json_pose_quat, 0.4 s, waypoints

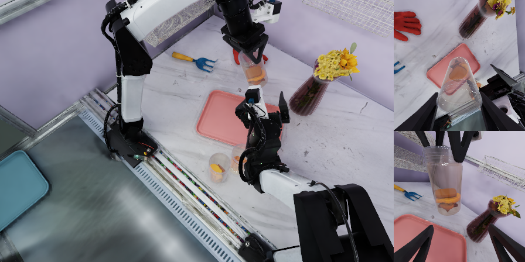R 322 5 195, 89 46 -2, 42 -79 44, 94. L 349 103 285, 23 -33 -91, -29 -92 26, 67. Camera -89 -114 716, 33 33 -88, 68 -73 -2
{"right": {"position": [0.322, 0.005, 0.195], "rotation": [0.008, -0.636, -0.324, -0.700], "gripper": 0.094}, "left": {"position": [0.349, 0.103, 0.285], "rotation": [0.154, 0.970, -0.126, 0.139], "gripper": 0.067}}

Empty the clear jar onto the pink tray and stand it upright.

{"right": {"position": [0.320, 0.025, 0.212], "rotation": [0.014, -0.610, -0.338, -0.717]}, "left": {"position": [0.350, 0.094, 0.294], "rotation": [0.172, 0.964, -0.139, 0.147], "gripper": 0.050}}
